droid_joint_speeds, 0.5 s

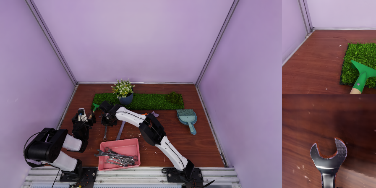R joints 55 142 122 -45 -11 55, 303 191 44, 7 44 -89, 7 -90 -44, 13. L joints -6 90 8 74 -22 4, 344 335 115, 95 28 -14, 27 -96 -12, 93. Camera -132 -65 886, 65 1 -76, 1 -100 -1

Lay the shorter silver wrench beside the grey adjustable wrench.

[0.00, 0.02, -0.06, 0.08, 0.00, 0.00, 1.00, 0.00, 0.00, 0.00, 0.00, 0.00, 0.00, 0.00]
